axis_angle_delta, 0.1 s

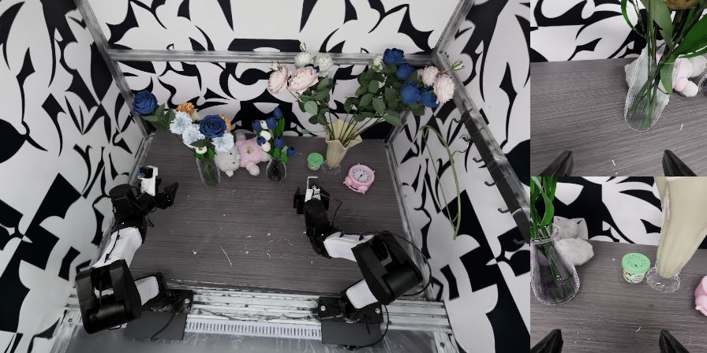R 370 -175 142, 96 1 -27, 3 -100 7, 70. L 349 326 179, 90 -30 -31, -28 -95 9, 64. Camera -164 -40 997, 56 3 -83, 5 -100 0

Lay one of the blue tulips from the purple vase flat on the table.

right position: -0.2 4.3 7.3; rotation: 0.56 -0.68 -0.47 15.8; gripper: 5.0
left position: -4.2 -3.6 5.9; rotation: -0.01 -0.23 -0.97 19.0; gripper: 4.2
